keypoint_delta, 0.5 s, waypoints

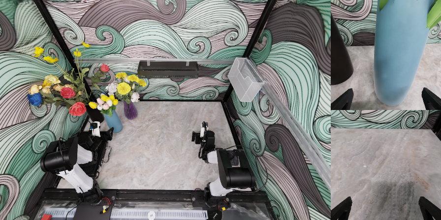R 240 814 504, 2 46 89, 100 -1 -2, 94. L -400 781 520, 21 16 97, 98 -6 -20, 94. Camera 886, 0 75 66, 100 0 0

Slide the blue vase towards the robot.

L494488507526472481534459510
